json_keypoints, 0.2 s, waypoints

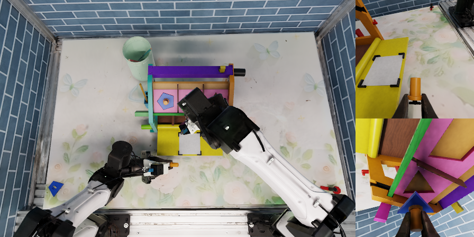R 360 -97 229, 56 -24 -79, 79 45 41, 13. L 202 67 73, 9 -91 -41, -99 -3 -17, 18. Camera 154 18 868, 26 2 -97, -1 -100 -2
{"right": {"points": [293.7, -68.0, 323.9, 347.3, -104.9, 221.7, 373.5, -89.8, 235.5]}, "left": {"points": [190.3, 175.6, 121.3, 182.9, 66.0, 69.4, 220.2, 67.0, 75.7]}}

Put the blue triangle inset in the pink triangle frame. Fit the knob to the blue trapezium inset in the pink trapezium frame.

{"right": {"points": [294.0, -60.9, 314.9, 361.0, -92.1, 219.9, 375.9, -82.7, 229.4]}, "left": {"points": [192.4, 157.3, 115.6, 183.7, 45.4, 72.1, 203.0, 43.8, 77.0]}}
